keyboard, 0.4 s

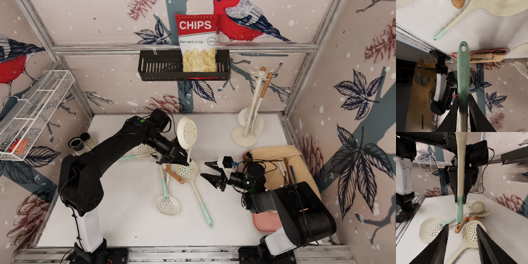R 27 692 383, -95 -2 32, 32 0 95, 48. L -45 666 403, 79 55 -28, 31 4 95, 15. Camera 874, 0 77 64, 100 0 0

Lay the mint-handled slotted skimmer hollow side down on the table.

L> d1 f1 x15
